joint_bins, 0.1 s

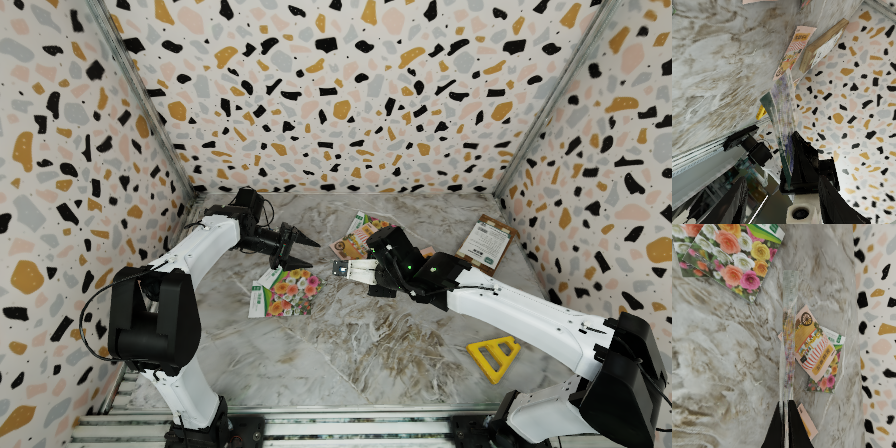R joints 45 90 70 -31 10 -47, 315 -26 182, 56 32 -76, 82 -12 56, 4. L joints -8 104 81 -53 62 -53, 347 109 197, -1 -89 -45, 61 -36 71, 49. Camera -55 61 795, 64 -2 -77, -1 -100 1

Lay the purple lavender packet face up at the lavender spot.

128 128 128 128 127 128 0 127 128 127 131 128 120 135
